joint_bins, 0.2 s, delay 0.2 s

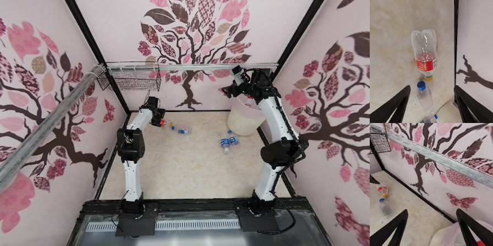R joints 2 117 132 -38 -24 -24, 568 -216 395, 82 44 -36, 53 -82 22, 87. L joints -5 130 115 -46 9 -79, 557 226 118, 47 -18 -86, 82 -27 51, 80. Camera -55 59 799, 64 -1 -77, -2 -100 0

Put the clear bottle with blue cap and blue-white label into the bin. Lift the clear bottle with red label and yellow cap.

139 135 112 137 120 115 254 128 128 128 127 128 129 227
